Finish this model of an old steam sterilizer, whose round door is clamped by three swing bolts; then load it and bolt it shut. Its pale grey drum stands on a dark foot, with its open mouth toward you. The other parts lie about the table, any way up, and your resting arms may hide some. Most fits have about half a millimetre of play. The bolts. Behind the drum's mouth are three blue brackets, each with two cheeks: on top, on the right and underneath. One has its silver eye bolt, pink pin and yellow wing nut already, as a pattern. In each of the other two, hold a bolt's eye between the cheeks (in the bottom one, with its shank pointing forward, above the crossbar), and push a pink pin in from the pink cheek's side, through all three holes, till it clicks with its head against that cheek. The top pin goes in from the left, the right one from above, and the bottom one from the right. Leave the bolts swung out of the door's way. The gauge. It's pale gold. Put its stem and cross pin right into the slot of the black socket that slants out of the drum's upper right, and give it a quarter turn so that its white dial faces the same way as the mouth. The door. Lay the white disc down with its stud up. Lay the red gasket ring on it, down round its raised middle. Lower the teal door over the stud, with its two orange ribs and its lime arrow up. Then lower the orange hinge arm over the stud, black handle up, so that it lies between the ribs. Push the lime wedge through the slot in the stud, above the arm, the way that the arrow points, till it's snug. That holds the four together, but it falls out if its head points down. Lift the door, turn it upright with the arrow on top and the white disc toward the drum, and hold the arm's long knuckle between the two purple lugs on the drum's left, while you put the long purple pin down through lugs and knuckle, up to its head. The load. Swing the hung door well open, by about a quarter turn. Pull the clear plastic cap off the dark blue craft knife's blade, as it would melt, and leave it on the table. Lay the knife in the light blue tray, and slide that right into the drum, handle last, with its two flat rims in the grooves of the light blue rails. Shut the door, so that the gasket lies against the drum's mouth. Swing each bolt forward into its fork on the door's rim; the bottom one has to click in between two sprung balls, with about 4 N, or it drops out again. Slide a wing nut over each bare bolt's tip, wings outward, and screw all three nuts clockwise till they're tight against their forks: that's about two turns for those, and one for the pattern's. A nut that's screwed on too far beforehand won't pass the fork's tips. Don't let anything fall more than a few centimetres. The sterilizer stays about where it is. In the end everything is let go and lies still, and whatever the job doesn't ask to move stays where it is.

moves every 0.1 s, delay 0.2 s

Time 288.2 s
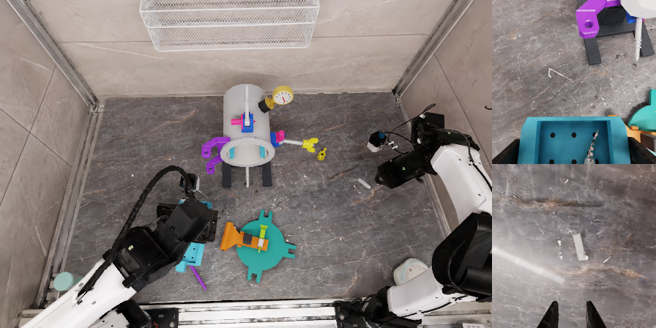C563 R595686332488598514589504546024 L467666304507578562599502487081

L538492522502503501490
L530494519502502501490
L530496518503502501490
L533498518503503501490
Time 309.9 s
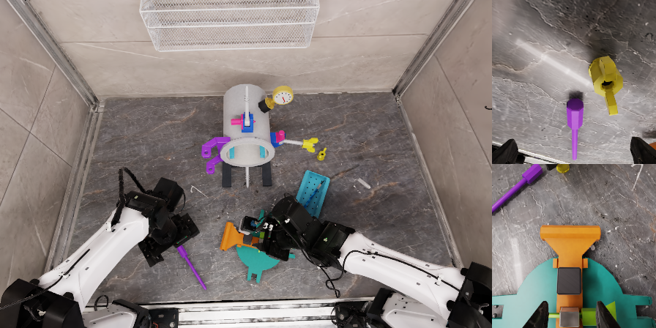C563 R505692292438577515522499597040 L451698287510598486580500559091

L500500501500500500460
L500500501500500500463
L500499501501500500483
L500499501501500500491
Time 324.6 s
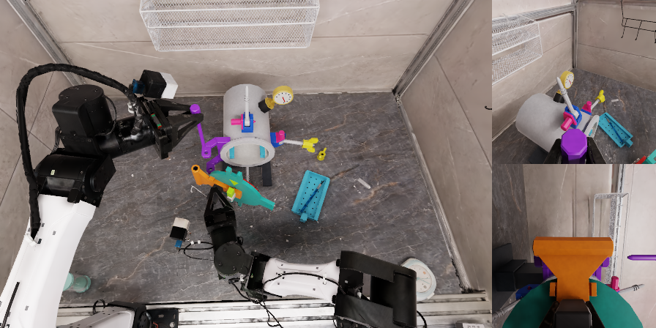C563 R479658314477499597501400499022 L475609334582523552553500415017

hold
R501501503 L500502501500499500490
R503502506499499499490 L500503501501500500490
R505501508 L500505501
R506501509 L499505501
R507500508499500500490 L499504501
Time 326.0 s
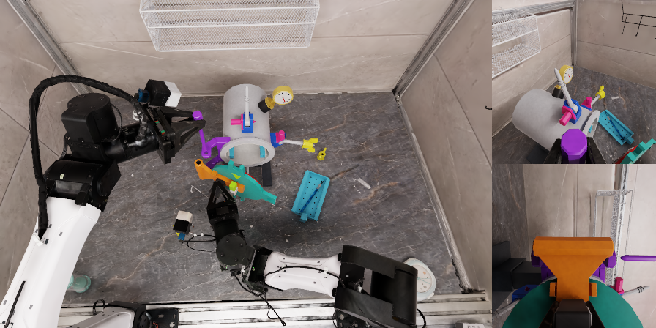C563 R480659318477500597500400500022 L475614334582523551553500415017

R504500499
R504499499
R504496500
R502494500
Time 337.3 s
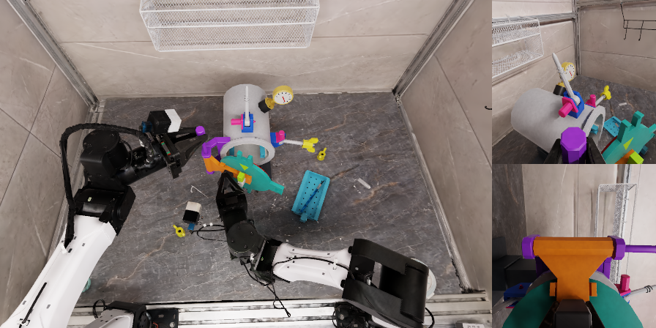C563 R485659324476500597499400500022 L475625333583510555555506417016

L500571504487501509490
L500570505487501510490
L500570504487501510490
L500570504487501510490
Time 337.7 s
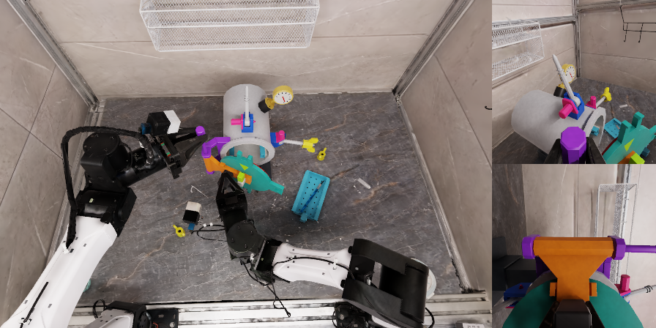C563 R485659324476500597499400500022 L475625333583508555555506417016

L500570504487501510490
L500570504487501510490
L500570504487501510490
L500570504487501510490
L500570504487501510490
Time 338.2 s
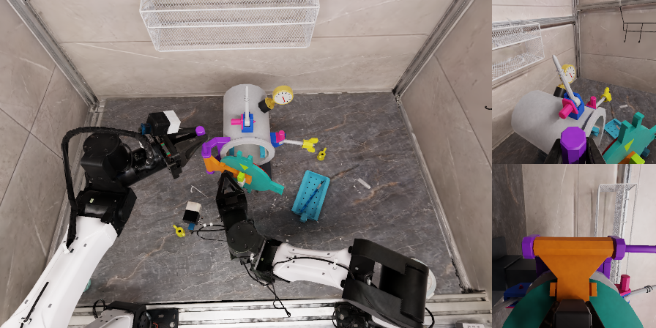C563 R485659324476501597499400500022 L475625333583508555555506417016

L500570504486501510490
L500570504486501510490
L500570504486501510490
L500570504486501510490
L500570504486501510490
L500570504486501510490
L500570504486501510490
L500570504486501510490
L500500500500500500490
hold
L500504501
L500504501
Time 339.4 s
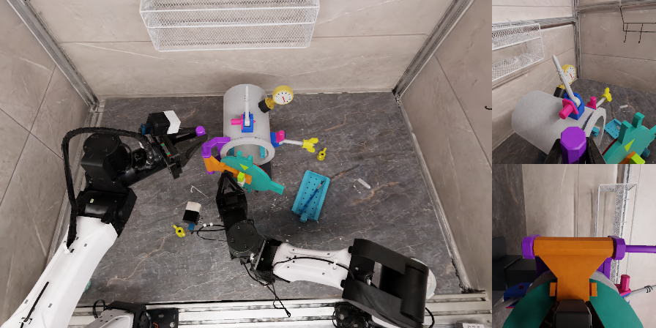C563 R485659324476501597499400500022 L475625333583508556555506417016

L500504501
L500505504497500501490
L499505506494500501490
L499504506495500500490
L500504506496500500490
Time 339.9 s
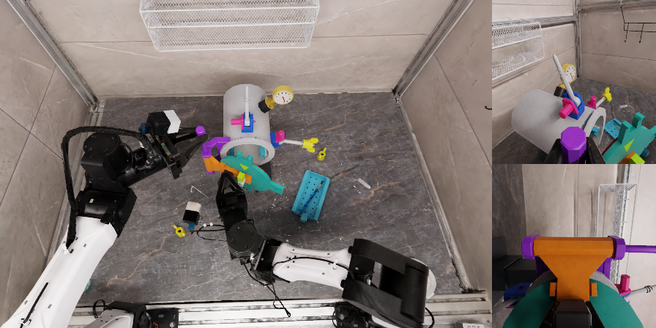C563 R485659324476501597499400500022 L475625333583509556555505417016

L500506506497500500490
L500509506496500500490
L500512506495500500490
L499515506494500500490
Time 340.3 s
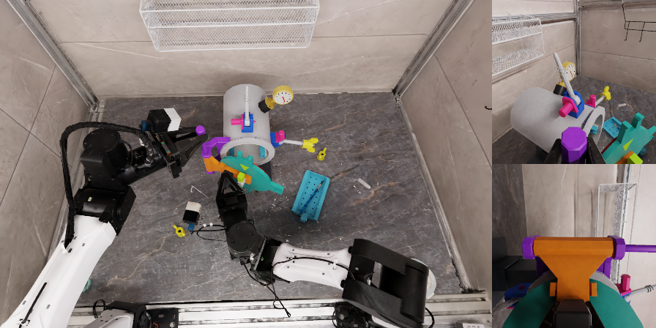C563 R485659324476501597500400501022 L475625333582510556556503417016

L499518506493500501490
L499521506493500501490
L499524506492500501490
L499526506492500501490
L500527506492500501490
L500529506492500501490
L499531506492500501490
L499533506492500501490
L499535506492500501490
L500537506492500501490
L500539506492500501490
L500541506492500502490
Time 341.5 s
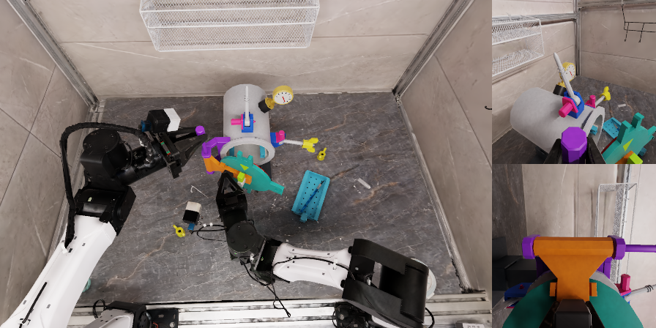C563 R485659324476501597500400501022 L475625333583510555555503417016

L500543506491500502490
L500545506491500503490
L500547506490500503490
L500548506490500504490
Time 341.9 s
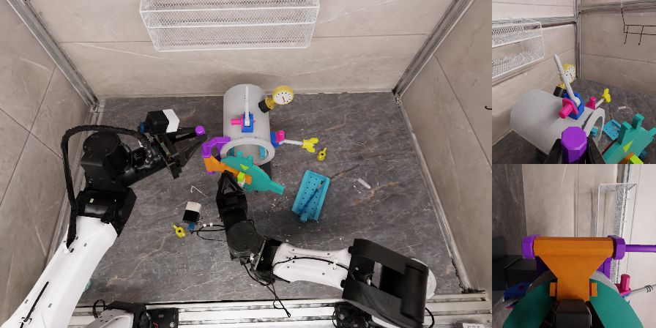C563 R485659324476501597500400500022 L475625333583507556556503417016

L500549506490500504490
L500550506490500504490
L500550506490500505490
L500550506490500505490
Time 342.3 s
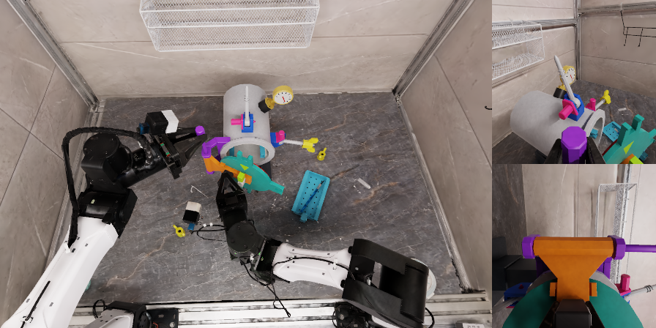C563 R485659324476501597500400500022 L475625333583506556556503417016

L500551506490500505490
L500551506490500505490
L500551506490500506490
L500550506490500506490
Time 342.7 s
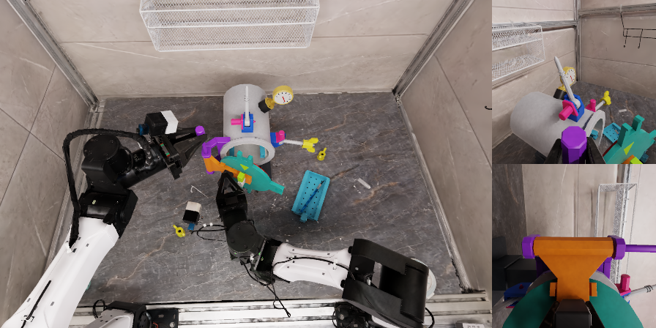C563 R485659324476501597499400500022 L475625333583505556556503417016

L500550506489500506490
L500551506489500506490
L500551506489500506490
L500551506489500506490
L500550506489500506490
L500550506489500506490
L500551506489500506490
L500550506489500506490
L500551506489500506490
L500500500500500500490
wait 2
L500502501
L500504501499500500509
L500505502498500501500
L500505503
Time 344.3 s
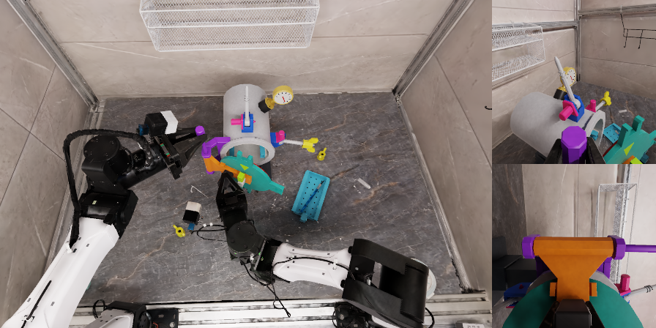C563 R485659324476501597499400500022 L475625333583504556556503417016

L500505504
L500506505
L501508505
L501511505498500500500
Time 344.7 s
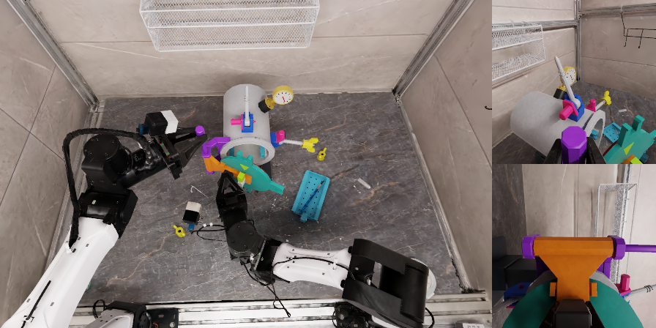C563 R485659324476501597499400500022 L475625333583505556556503417017

L500514505
L500514505
L500515505497500500500
L501517505497500500500
L501517505497500500500
L500517505497500500500
L501517505497500500500
L501517505497500500500
L500517505497500500500
L500517505497500500500
L500516505496500501500
L501516504496500501500
L500516504495500501500
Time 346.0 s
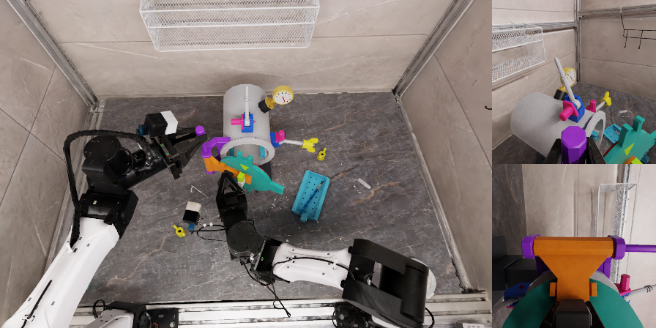C563 R485659324476501597499400500022 L475625333583504556556504417017

L500515503495500501500
L500515503495500502500
L500515503494499502500
L500514502495499502500
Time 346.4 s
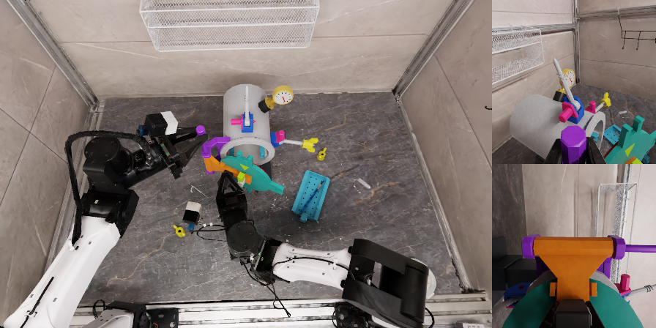C563 R485659324476501597499400500022 L475625333584503555555505416017

L499503500
L499493500502499500509
L499492500
L499491500
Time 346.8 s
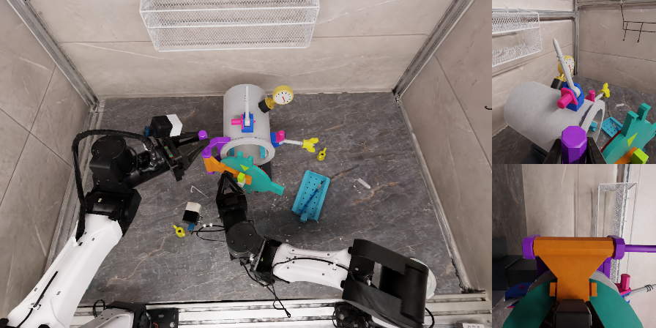C563 R485659324477501597500400501022 L475631334584508554554500416017

L499490500
L499490500
L499489500
L499490500
L499490500
L499490500
L500497500501500500500
L500504501500500500500
L500507501
L500510501
L500513501
L500516501
L500518501
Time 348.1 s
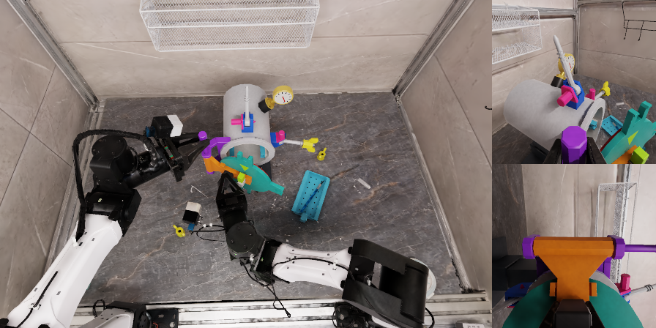C563 R485659324477501597500400501022 L475632334584509554555500416017

L500518501
L500518501
L500519501
L500520501
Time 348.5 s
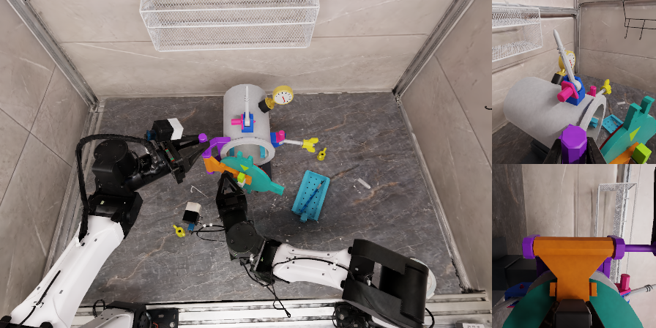C563 R485659324477501597500400501022 L475634334583508555555500417017

L501522501
L501524501497501501500
L501526501496501501500
L501527501496501502500
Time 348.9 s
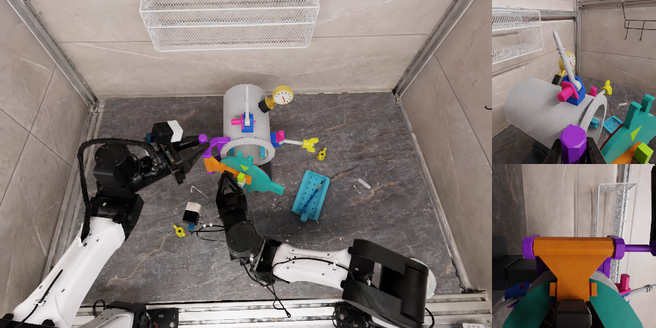C563 R485659324477501597500400500022 L475634334583506555555502417017

L501528501495501502500
L500528501496501502500
L500522501
L501519501
